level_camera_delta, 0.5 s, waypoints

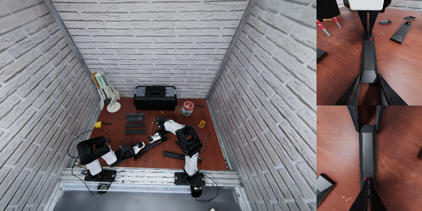R -9 904 364, -36 91 -19, -48 -1 88, 3. L -121 919 302, 75 51 42, 49 0 -87, 40. Camera 932, 0 77 64, 100 1 0

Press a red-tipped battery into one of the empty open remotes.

R500484498499498501501 L500500500500500500490
